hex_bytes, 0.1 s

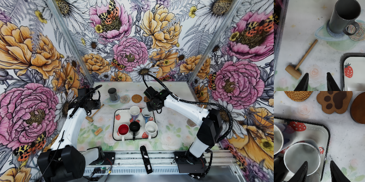R 119 648 376, -6 96 28, 97 -1 23, 41. L -303 613 386, -5 82 56, 100 0 9, 31. Camera 794, 0 76 65, 100 0 0

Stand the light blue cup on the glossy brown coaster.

7F07F484C800800800939800800800800800800A72
